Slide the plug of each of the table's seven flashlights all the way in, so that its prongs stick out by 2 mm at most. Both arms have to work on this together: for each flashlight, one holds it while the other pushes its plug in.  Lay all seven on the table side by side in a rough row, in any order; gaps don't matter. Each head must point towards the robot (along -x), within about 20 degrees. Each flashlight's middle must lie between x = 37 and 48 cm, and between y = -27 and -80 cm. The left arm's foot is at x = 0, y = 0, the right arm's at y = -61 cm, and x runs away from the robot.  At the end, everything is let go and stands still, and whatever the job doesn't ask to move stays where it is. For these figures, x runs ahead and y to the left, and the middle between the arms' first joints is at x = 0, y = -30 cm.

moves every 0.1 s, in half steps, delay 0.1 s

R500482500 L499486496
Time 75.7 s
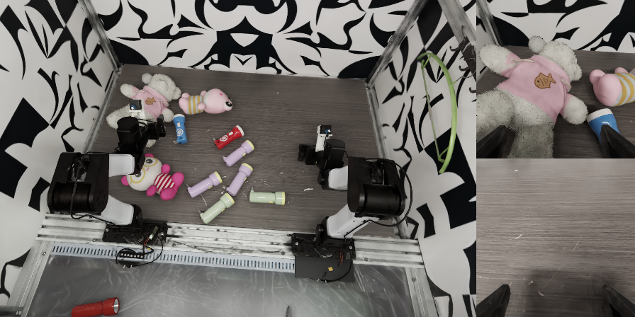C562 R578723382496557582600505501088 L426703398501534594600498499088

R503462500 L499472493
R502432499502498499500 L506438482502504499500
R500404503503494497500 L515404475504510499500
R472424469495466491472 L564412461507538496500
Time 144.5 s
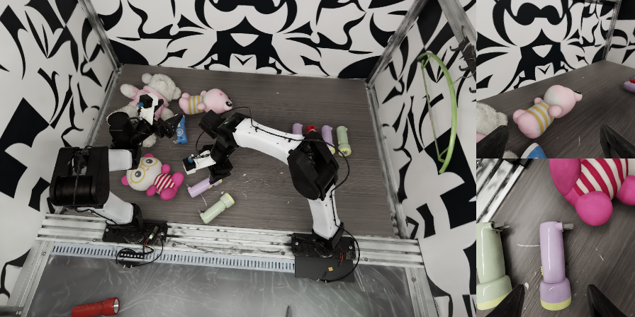C562 R481710342460589476450501587059 L451686394564506576577499436087

R497486487494492505500
R494486489494494505500
R492486491494496505500
R492486491494496505500
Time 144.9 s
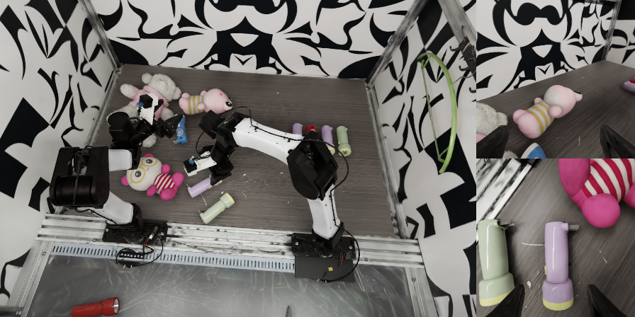C562 R481709341461588475448501585059 L451686394564506576577499436087

R494490492495498504500
R498494494
R499498496
hold
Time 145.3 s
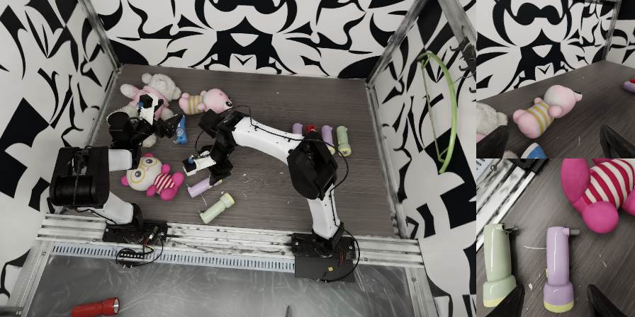C562 R481708340459587472447502585059 L451686394564506576577499436087

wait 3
R493510504501498502500
R485520504501496502500
R477548498
R472572491
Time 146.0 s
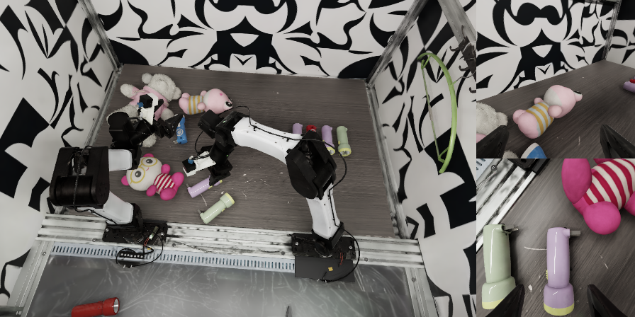C562 R479711340460587471446503584059 L451686394564506576577499436087

R473580486
R476584486
R479568494
R483550498
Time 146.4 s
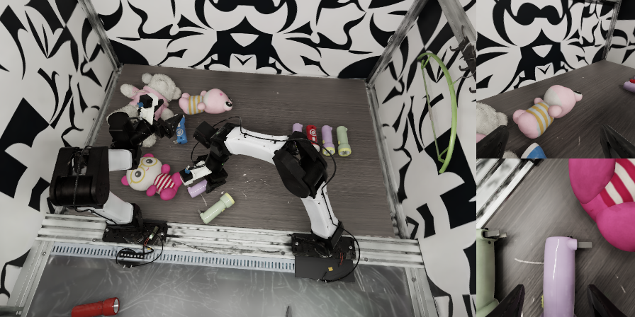C562 R476722337461587470443503582059 L451686394564506576577499436087

R488532502
R494522502
R498518501
R504516499
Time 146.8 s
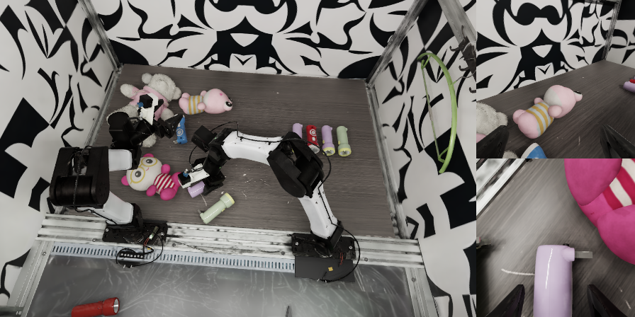C562 R474725337458586472444500583059 L451686394564506576577499436087

R506516498499504496500
R507516496499504496500
R507516496499504496500
R507514496499504496500
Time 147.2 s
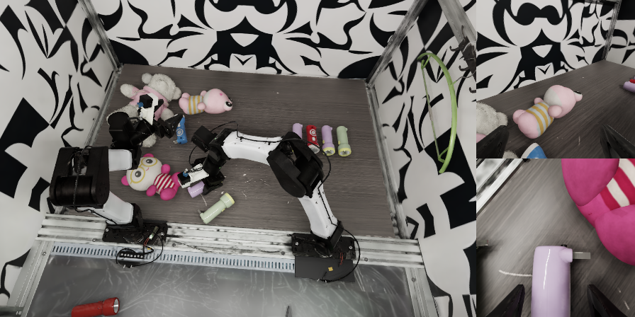C562 R474725337459586471444501583059 L451686394564506576577499436087

R504510499
R503504503
R501502504
R503502503
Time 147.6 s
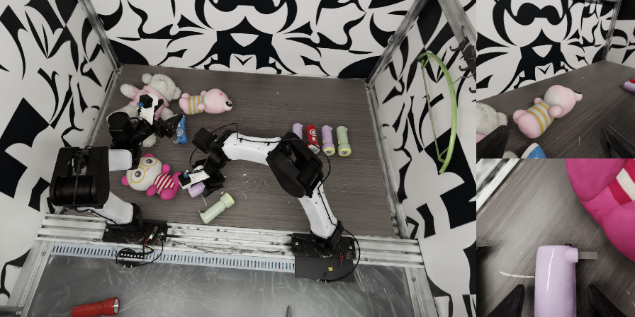C562 R474726337459587471445502584059 L451686394564506576577499436087

hold
hold
R501500502500500500460
R500500500500500500460
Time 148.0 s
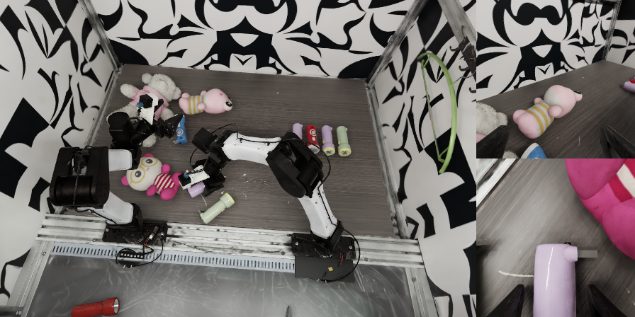C562 R474727337459587472446502584042 L451686394564506576577499436087

R500500500500500500476
R500498500500500500483
R500498500500500500483
R500498500500500500483
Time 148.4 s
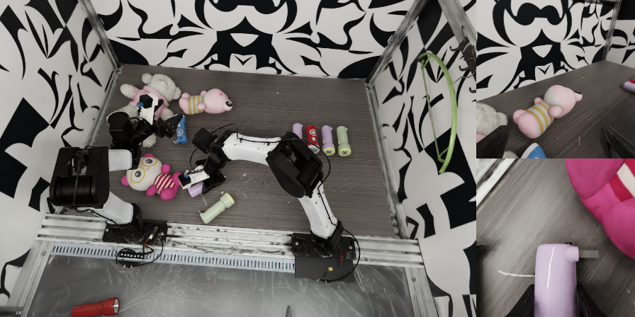C562 R474727337459587472446502584036 L451686394564506576577499436087

R500480500
R500460500
R501416502
R499372506
R526366525502508512490 L515502496499504498500
R561374540500516518490 L528504490497510500500
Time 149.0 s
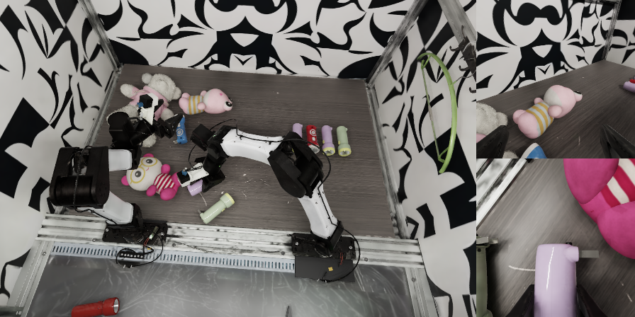C562 R474718338461587472446503584036 L451686394564506576577499436087

R605402559496526524490 L579512467494528499500
R629430576491532528490 L626520446492544499500
R630444577490532532490 L662528430488558502500
R619444576495528538490 L671536425484562503500
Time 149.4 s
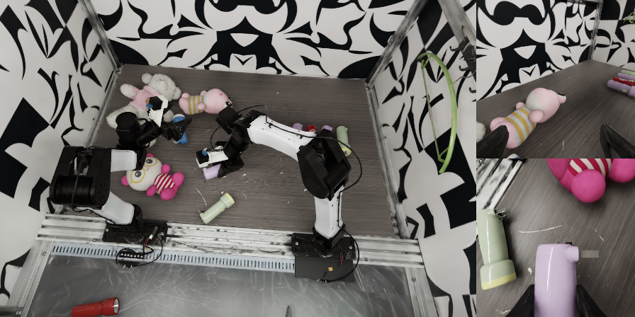C562 R492710347452584476461504592036 L463686390575506566566499425087

R609438577497526541490 L668544428481562502500
R607434575501524543490 L668550428480562504500
R602434569503522542490 L656550429481558505500
R596438558500520538490 L646546432481556505500
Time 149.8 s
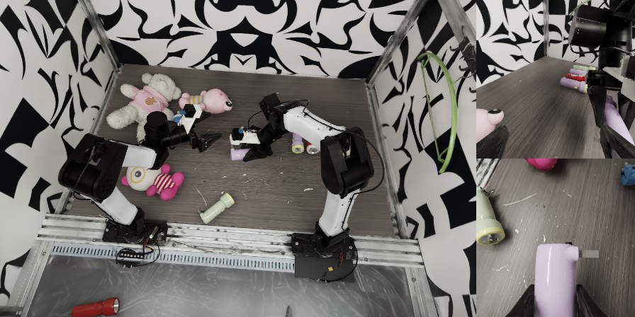C562 R516706364435575487484504599036 L495689377594510532533495406087

R563444533501512533490 L602538451484540505500
R535450515503504526490 L565534465487526506500
R507456502504498520490 L526532479487512506500
R495460497505496516490 L511530488488506504500
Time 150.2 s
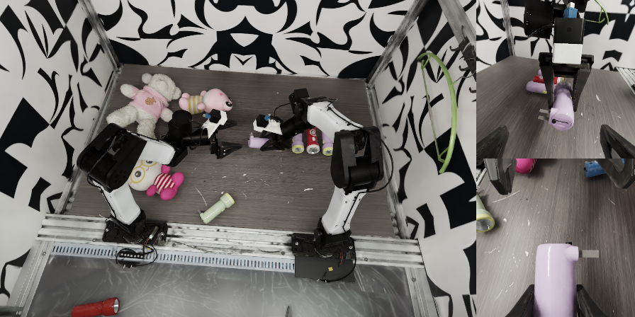C562 R526704370428569491492504600036 L508691371598510516516493402087

R493464498506496513490 L506530492488504504500
R493466501504496512490 L506528492489504506500
R494466499504498512490 L506526492489502506500
R496466501504498512490 L505524493491502505500
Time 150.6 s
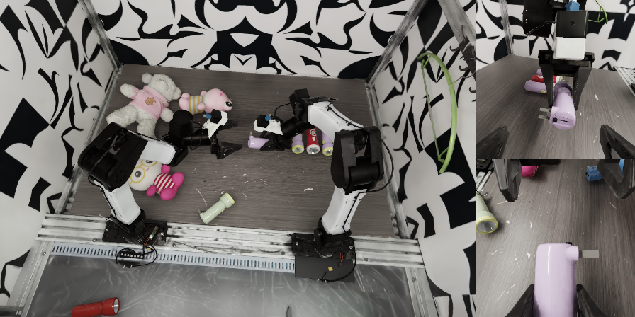C562 R526703369427567490490504599036 L508692371598511515516492402087

R494468502505498509490 L505522493491502505500
R498472504505498506490 L503518495493502504500
R500480503505500503490 L502510496
R501488502
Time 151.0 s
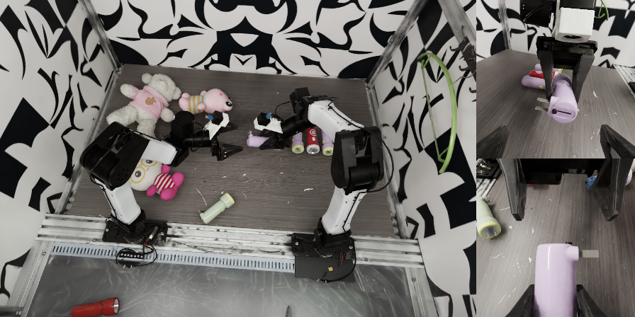C562 R525700369424565490489502599036 L509694370598514514515488402087

R502496499
hold
R502506499
R502506499
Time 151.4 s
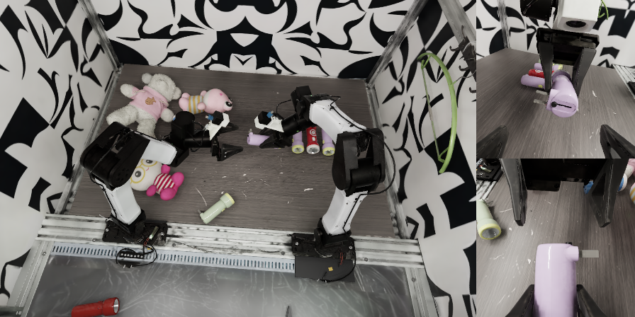C562 R525698369424564491489501599036 L509694370598514513515488402087

R502506499
R502506499
R502506499
R502506499
R502506499
R500504500
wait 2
L516498500517504502500
L528494500531508503500
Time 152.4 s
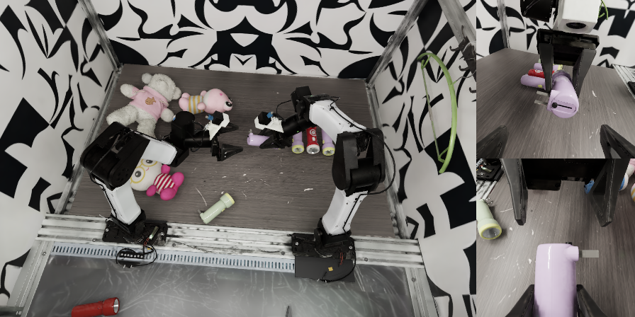C562 R525699369424564491489501599036 L509695370598514513515489402087

L550494501542510504500
L561496505548510505500
L548502508535504505500
L529506510522498505500
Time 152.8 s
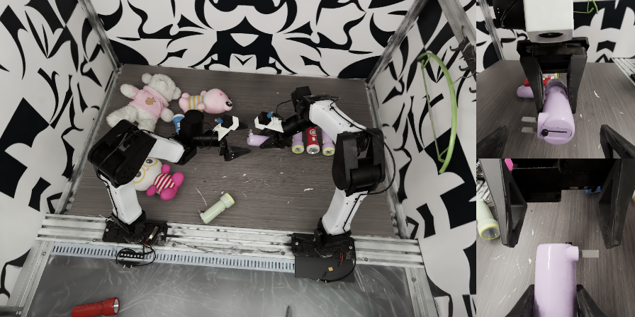C562 R525699369424564491489501599036 L519693369599512507506508400087

L508508506511494504485
L501506502507494502485
L500506500504494502460
L498506501504494502460
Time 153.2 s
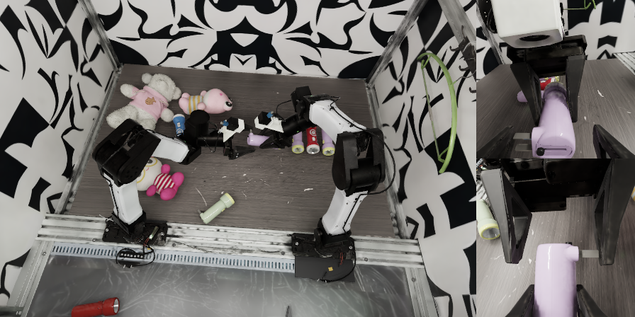C562 R525699369424565490489502599036 L520694369599513509507511401058

L497506500504496502460
L497504500503498500480
L496504501503496500481
L496504501503496500481
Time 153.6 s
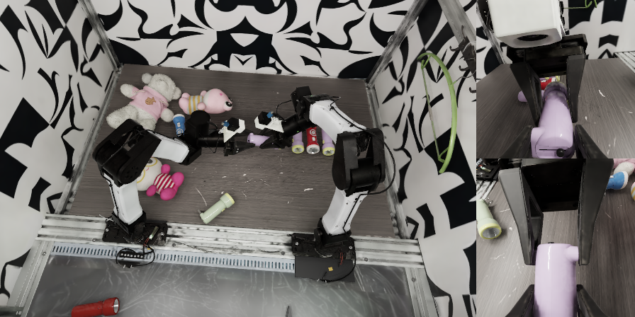C562 R525699369424565491490502599036 L520694369599513509507512401037

L496504501503496500481
L496504501
L496504501
L496502501
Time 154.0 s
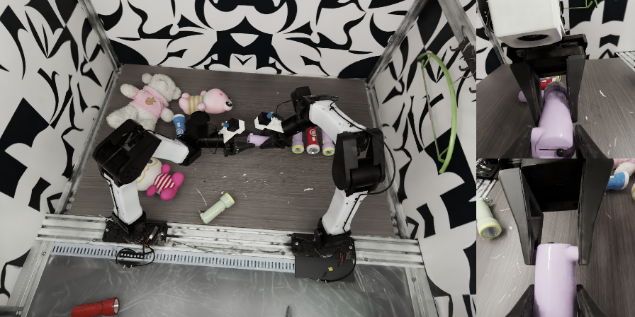C562 R525699369425565491489501599036 L520694369599513510508512401037

hold
L497502500501500502540
L497502500500500503540
L475498497498500501540
